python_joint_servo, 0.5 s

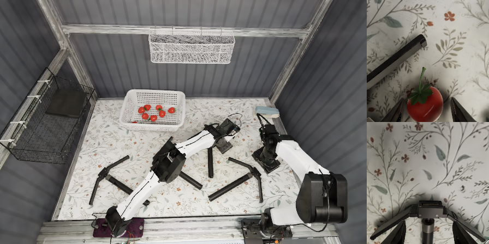R joints -1 84 55 -56 9 60, 253 -330 85, 7 -15 -99, -88 -48 1, 58. L joints -50 152 133 -41 0 7, 402 -177 21, 32 -39 -86, -84 -54 -7, 58. Camera -122 60 912, 60 -2 -80, 0 -100 2
right.servo_j([-0.019, 1.463, 0.952, -0.982, 0.157, 1.056])
right.gripper.move(0.058)
left.servo_j([-0.877, 2.651, 2.328, -0.708, -0.002, 0.127])
left.gripper.move(0.058)

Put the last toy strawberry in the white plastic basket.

left.servo_j([-0.877, 2.652, 2.321, -0.691, -0.003, 0.128])
left.gripper.move(0.059)
